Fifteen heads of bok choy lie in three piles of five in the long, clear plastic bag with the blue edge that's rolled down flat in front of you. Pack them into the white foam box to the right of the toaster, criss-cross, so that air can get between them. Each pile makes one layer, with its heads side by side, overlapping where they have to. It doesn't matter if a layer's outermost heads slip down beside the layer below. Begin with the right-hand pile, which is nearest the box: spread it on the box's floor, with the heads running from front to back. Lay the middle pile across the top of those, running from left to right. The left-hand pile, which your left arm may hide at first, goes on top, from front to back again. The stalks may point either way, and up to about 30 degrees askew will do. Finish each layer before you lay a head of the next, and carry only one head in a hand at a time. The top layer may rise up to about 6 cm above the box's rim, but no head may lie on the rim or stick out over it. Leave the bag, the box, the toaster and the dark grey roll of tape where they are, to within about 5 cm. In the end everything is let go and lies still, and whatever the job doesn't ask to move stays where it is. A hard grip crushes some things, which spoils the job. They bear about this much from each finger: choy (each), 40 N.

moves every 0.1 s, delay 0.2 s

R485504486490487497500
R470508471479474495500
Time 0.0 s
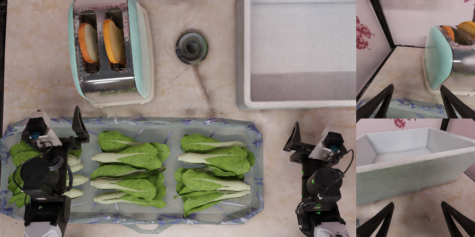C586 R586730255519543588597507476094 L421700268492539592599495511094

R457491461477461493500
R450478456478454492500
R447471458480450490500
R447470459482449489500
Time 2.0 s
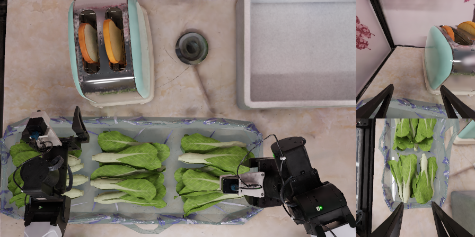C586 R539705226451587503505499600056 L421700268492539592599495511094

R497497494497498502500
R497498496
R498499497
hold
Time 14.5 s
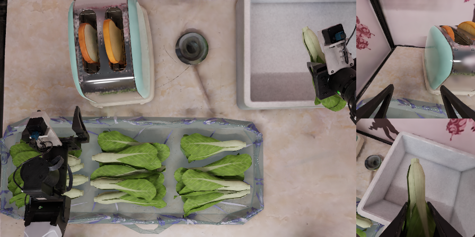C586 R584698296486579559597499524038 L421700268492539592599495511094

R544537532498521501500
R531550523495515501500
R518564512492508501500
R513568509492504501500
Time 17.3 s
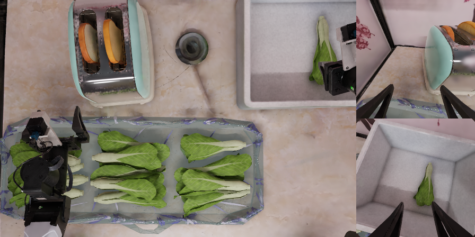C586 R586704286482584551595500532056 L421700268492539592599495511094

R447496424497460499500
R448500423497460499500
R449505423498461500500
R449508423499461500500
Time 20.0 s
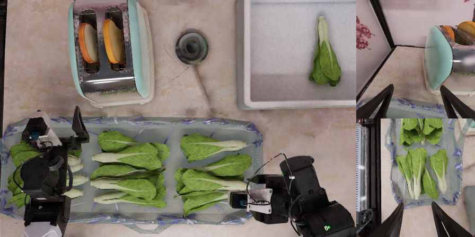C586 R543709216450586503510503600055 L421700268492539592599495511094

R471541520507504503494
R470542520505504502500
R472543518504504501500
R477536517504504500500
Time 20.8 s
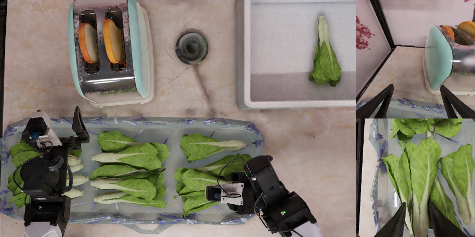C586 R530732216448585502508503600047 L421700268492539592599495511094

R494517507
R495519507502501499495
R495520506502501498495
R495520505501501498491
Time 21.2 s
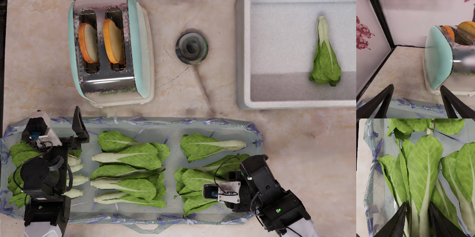C586 R530734216448585503510502600045 L421700268492539592599495511094

R496520505501501498491
R497521503500501497491
R499522500498501496491
R502515496496500495491
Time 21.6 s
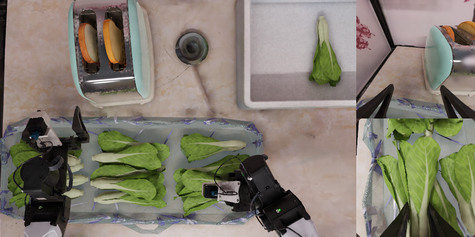C586 R529734217447585504510502599035 L421700268492539592599495511094

R504508493495500493491
R504490492494500493491
R505473491494501493495
R501458500499501496495
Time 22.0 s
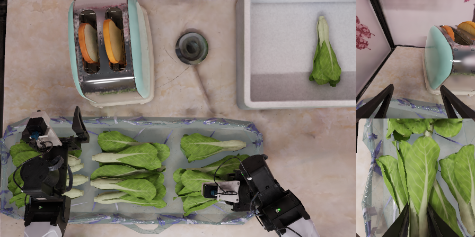C586 R529733216448585503509503600032 L421700268492539592599495511094

R496447510505501500495
R495460511505501501506
R498479507503501500500
R500495502
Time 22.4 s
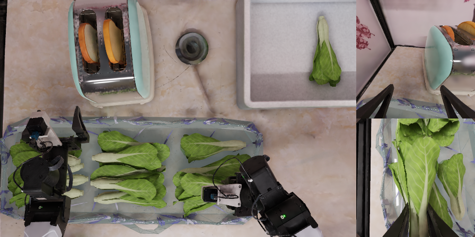C586 R528720217448586503509502600032 L421700268492539592599495511094

R500498502
R499497505
R498497506
R498496506
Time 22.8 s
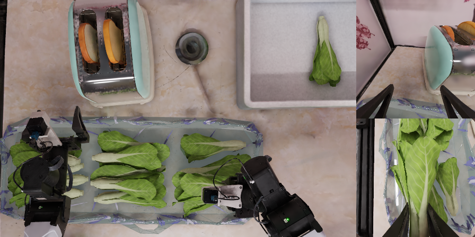C586 R529719216449586502509503600032 L421700268492539592599495511094

R498496506
R498497505
R498499503
R499500502
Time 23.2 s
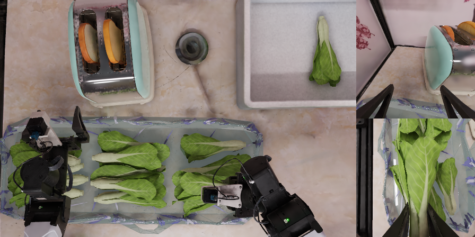C586 R529719217450586503510502600032 L421700268492539592599495511094

R499500502
R499500502
hold
hold
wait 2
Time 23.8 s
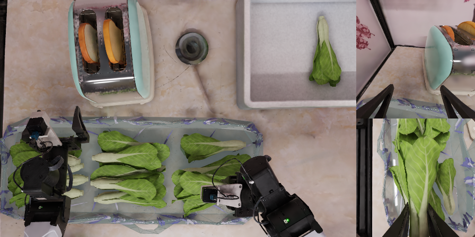C586 R529718217450586504510501599032 L421700268492539592599495511094

hold
hold
R509492506498504499500
R519483512496508498500
R529469526496513498500
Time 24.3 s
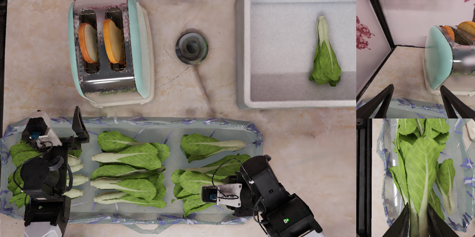C586 R528718218449586504510501599032 L421700268492539592599495511094

R536462535496517499500
R541463544496522499500
R543468548497525500500
R547478554497531500500
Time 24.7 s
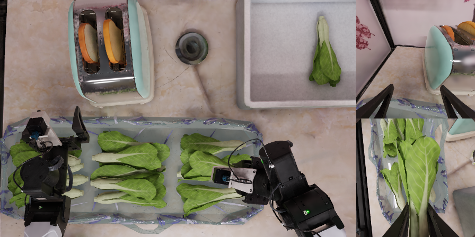C586 R536705233450585516527499596032 L421700268492539592599495511094

R550486558497535501500
R553495562497539501500
R555499565498542501500
R556501567499543501500
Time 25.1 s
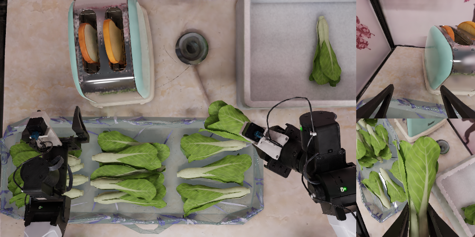C586 R550697252457584532558499581032 L421700268492539592599495511094

R557500568501544501500
R558500568501544501500
R558500566501545501500
R557501566502543501500
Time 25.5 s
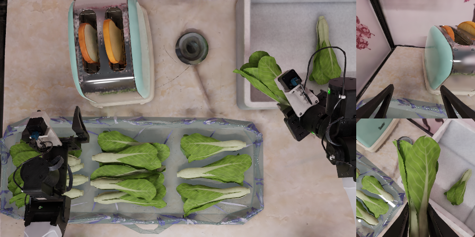C586 R565698273473585545587501550032 L421700268492539592599495511094

R556502564502542500500
R549509556502535500500
R542517548502529500500
R530534531500519500500
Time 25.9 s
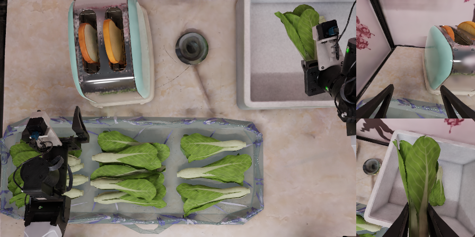C586 R577698296492582556599501513032 L421700268492539592599495511094

R521545522500513499500
R514555512499507499500
R510561509499504498500
R509561506498503498500
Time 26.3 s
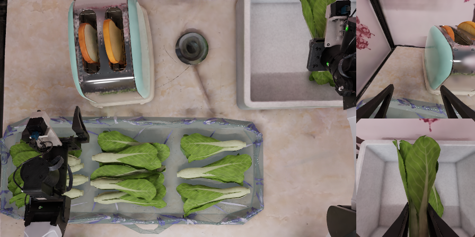C586 R582711304499583555600502499032 L421700268492539592599495511094

R509557505498502498500
R508544504
R508535502500502498500
R508522501
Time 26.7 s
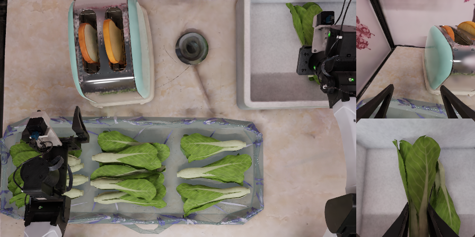C586 R582729303499587550600502498032 L421700268492539592599495511094

R508515501501502498500
R508510500500502498521
R508506500500502498521
R507506497498502498513
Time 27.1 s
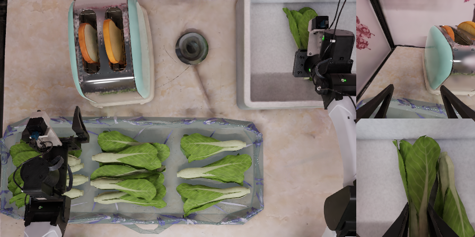C586 R582733303499587550600502498040 L421700268492539592599495511094

R507506495497502498500
R507495492496502498500
R507485489494502499500
R507467489495502499500
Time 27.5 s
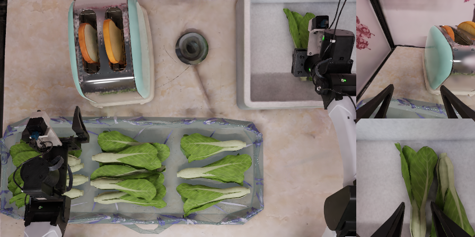C586 R582733303499587550600502498052 L421700268492539592599495511094

R506454489496501499500
R503446489498498498500
R501440488500496498500
R490443480502486498500
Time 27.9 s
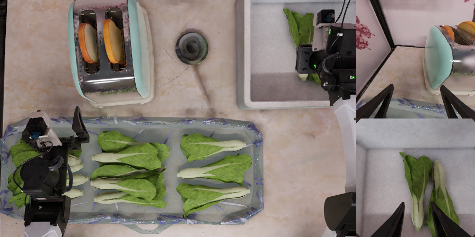C586 R582721304499587550600502498052 L421700268492539592599495511094

R480446472503477498500
R465458454503464498500
R454470442502455498500
R444484430500449498500
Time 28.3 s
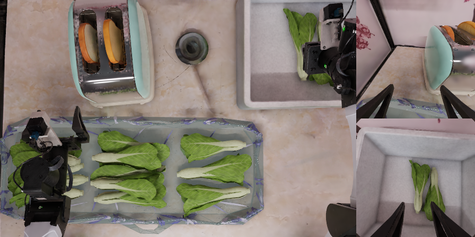C586 R579706299491585552599501514052 L421700268492539592599495511094

R438489429500445498500
R438493426500444498500
R440494424500444499500
R443500426501445499500
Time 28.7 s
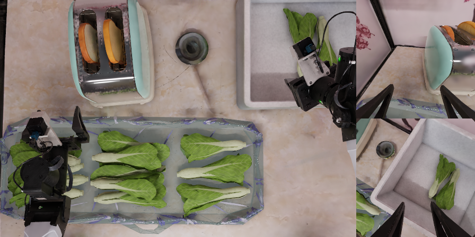C586 R565702278469586541581501559052 L421700268492539592599495511094

R446506428502445500500
R451518433501448500500
R456526438501450500500
R465531446499459500500
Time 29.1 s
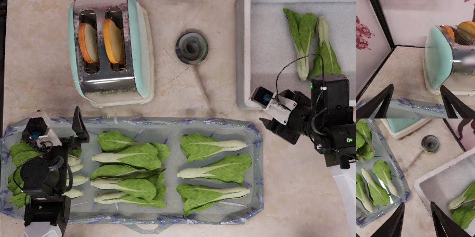C586 R549704260453586521540499592052 L421700268492539592599495511094

R473532453497468500500
R485520467497480501500
R493510480498488501500
R498503488499494502500
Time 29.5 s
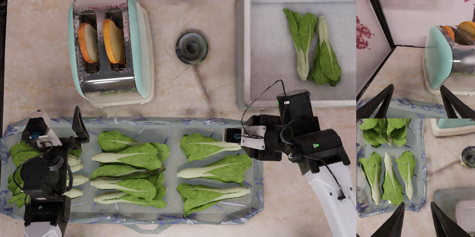C586 R540714248451587502506501600052 L421700268492539592599495511094

R499502489498496501500
R499502489497497501500
R500502489497498501500
R500502489497498501500
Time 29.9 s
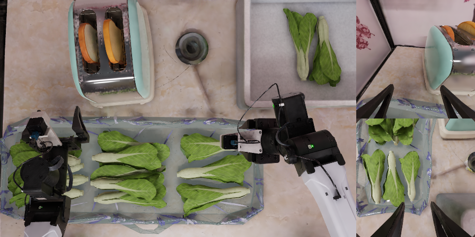C586 R540714248450587502502499600052 L421700268492539592599495511094

R500501491497499500500
R500498494
R500497497
R500497498
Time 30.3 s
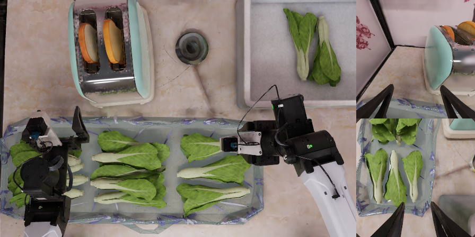C586 R539715246450586499501502600052 L421700268492539592599495511094

R500497499
R500498500
hold
hold
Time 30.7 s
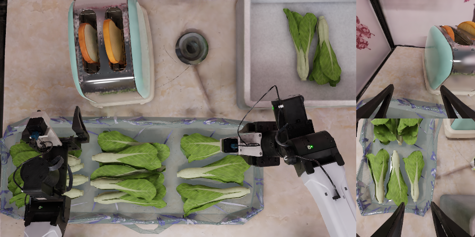C586 R540715246450586499501502600052 L421700268492539592599495511094

hold
R495510504502499501500
R491521508505499501500
R485535507504498501500
R481543508504499501500
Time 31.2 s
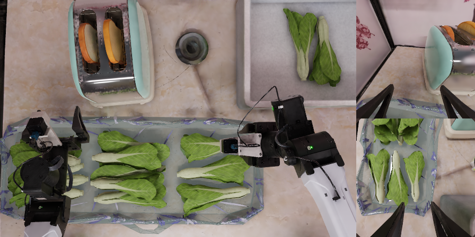C586 R539717245449586498500502600052 L421700268492539592599495511094

R479545509503500501500
R480548508
R482544508500502500500
R485539507499502500500
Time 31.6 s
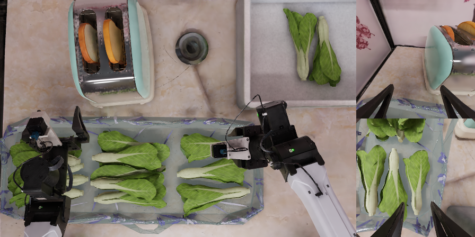C586 R533728243449586498496500600052 L421700268492539592599495511094

R488532508
R491529505
R495525504
R498523503
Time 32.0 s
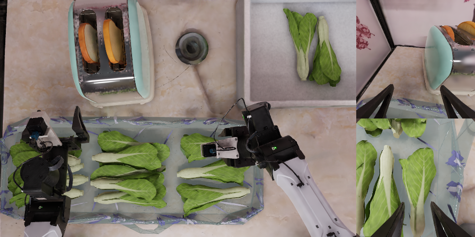C586 R528736243448585498495500600052 L421700268492539592599495511094

R501522502498502498495
R502522499498502498495
R502520499497502498491
R502519498497502498491
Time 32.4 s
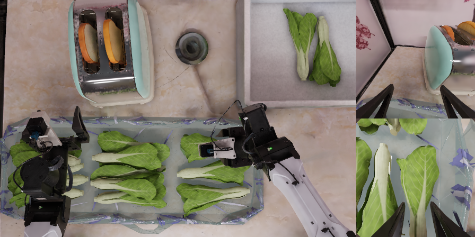C586 R528738243448585498496500600048 L421700268492539592599495511094

R502516500497502498491
R503516498497501498491
R504508495495501497491
R505501492493501496491
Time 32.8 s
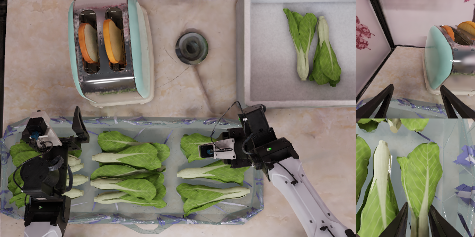C586 R528739243448585498496500600035 L421700268492539592599495511094

R505484491493501496491
R505467492494501496491
R501454503500501499491
R498445512505502501495
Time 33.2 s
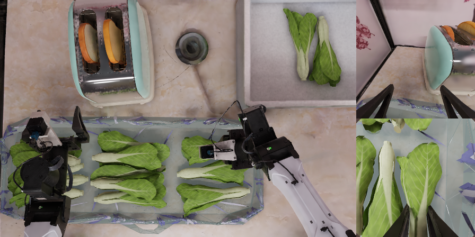C586 R529737239450586492496507600031 L421700268492539592599495511094

R499462511505502501495
R501481505502502499495
R502497501499502498506
R502500502
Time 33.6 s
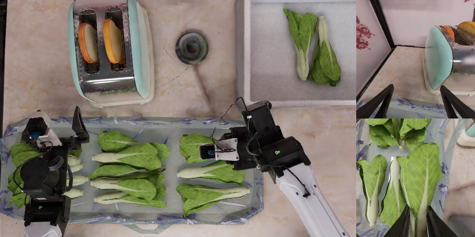C586 R527723243448585498496500600030 L421700268492539592599495511094

R501500504
R501500505
R500499506
R500499505
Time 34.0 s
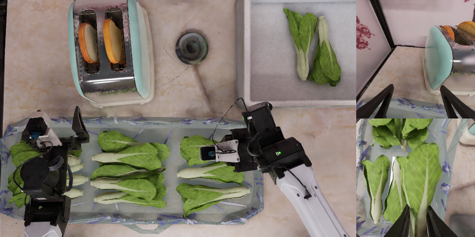C586 R528723241449586496496503600030 L421700268492539592599495511094

R500500504
R500502501
R500503500
R500502500
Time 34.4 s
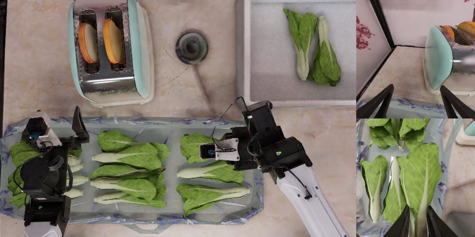C586 R528722243450586498497501600031 L421700268492539592599495511094

R500503500
R502487496497502499500
R505472491494505497500
R508453496496510497500
R512441501499513497500
R525441513503519498500
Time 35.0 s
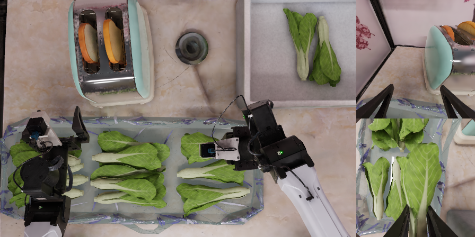C586 R528717243451587497501504600031 L421700268492539592599495511094

R537446524506524498500
R556464536507532498500
R569478545508537497500
R576488549508539496500
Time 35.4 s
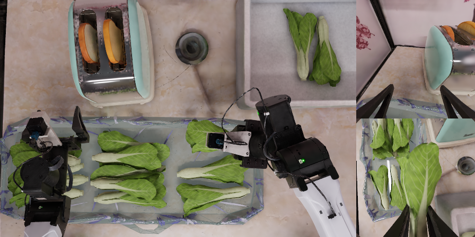C586 R536701250453587512522498598031 L421700268492539592599495511094

R577489553510540496500
R577488555511540496500
R577488557512540496500
R578491559511541496500
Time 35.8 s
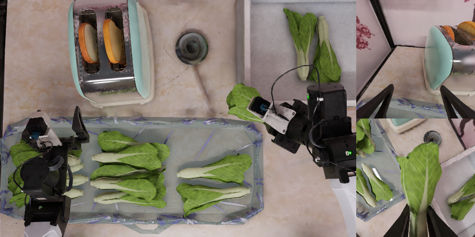C586 R559700263466588533559493581031 L421700268492539592599495511094

R580496558509541495500
R581498556508542495500
R582497554509542495500
R581496552510541495500
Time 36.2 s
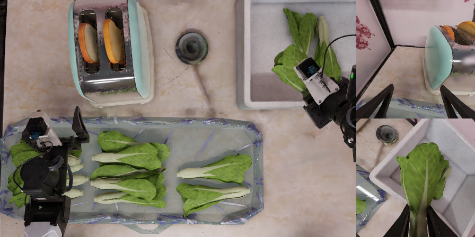C586 R581699279487587548585485551031 L421700268492539592599495511094

R580495551510540494500
R572501549510535495500
R563508545510529495500
R548525532507521496500
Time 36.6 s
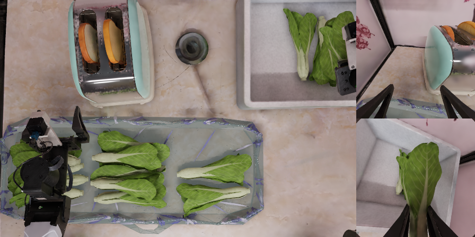C586 R602699296510583555597479514031 L421700268492539592599495511094

R537536526506514497500
R526546518504508497500
R520554514502505498500
R517557509501503498500
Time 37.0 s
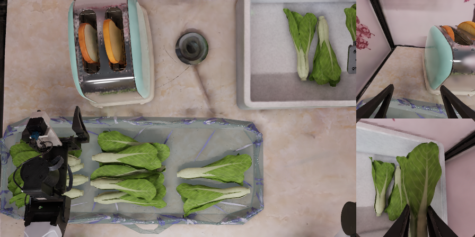C586 R611710303519582554598478499031 L421700268492539592599495511094

R516554508501503498500
R515543506502503498500
R514531506503502498500
R513518506504502497500
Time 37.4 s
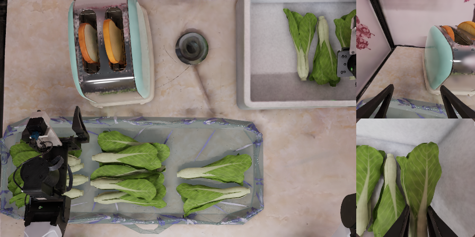C586 R612729302519586548598479500031 L421700268492539592599495511094

R512511505503502498500
R510505505503502498522
R509503504502502498522
R509503502501502498513
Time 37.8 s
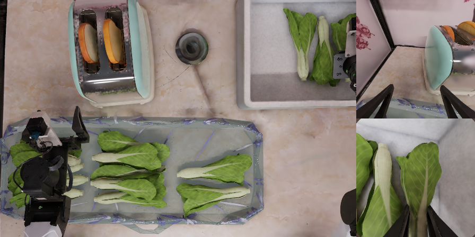C586 R612733302519586548598479499038 L421700268492539592599495511094

R506503500
R503493497499501499500
R499482495498501499500
R498463495
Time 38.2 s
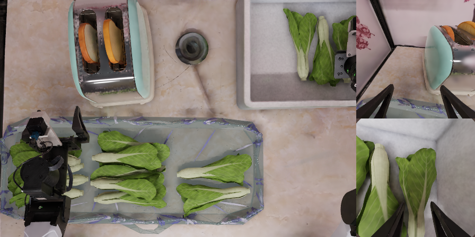C586 R613733302520585548598478498051 L421700268492539592599495511094

R497446496
R494434498503498499500
R491430496505495498500
R482436484505487499500
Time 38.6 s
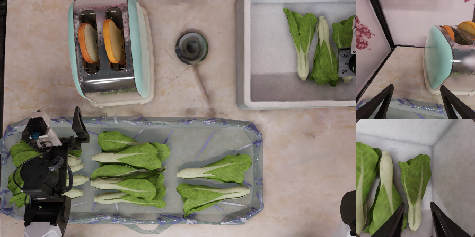C586 R612722302520586548598478499051 L421700268492539592599495511094

R473439475505479499500
R459453456502470501500
R448468443500463502500
R440483432497459503500
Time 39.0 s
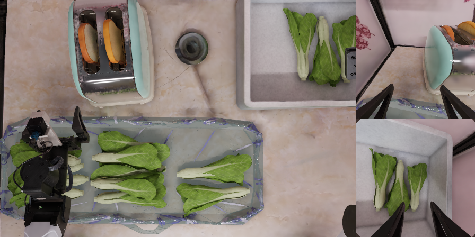C586 R607706295511585552597479512051 L421700268492539592599495511094

R438489430497457503500
R438491429497456504500
R439492428497456504500
R439496427498456504500
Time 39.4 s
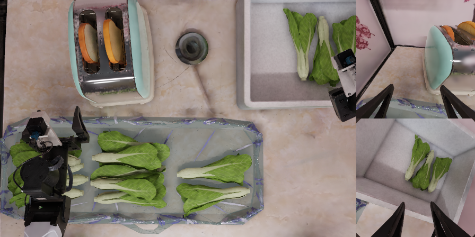C586 R591703272488588546586486549051 L421700268492539592599495511094

R439500426498457505500
R440507426498457505500
R442512427498458505500
R443517427498459506500
